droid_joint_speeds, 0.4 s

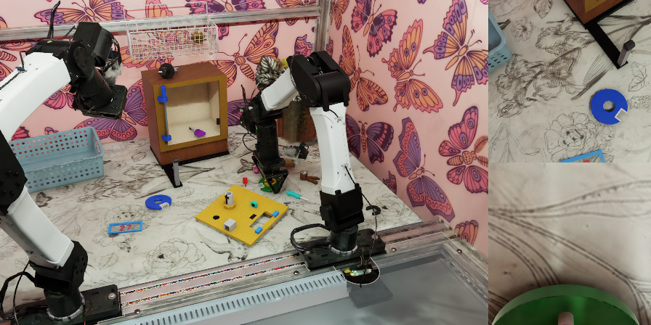R joints 13 111 68 -50 6 103, 318 -246 16, -3 -9 -100, -100 1 2, 84. L joints -33 69 81 -62 -10 -3, 271 160 308, 63 -22 -75, -42 -90 -8, 27. Camera -685 148 715, 82 -26 -51, -30 -95 0

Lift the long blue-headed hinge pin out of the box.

[0.06, -0.20, 0.02, -0.16, 0.06, -0.08, 0.52, -0.30, 0.22, -0.26, 0.79, -0.53, -0.23, 0.72]
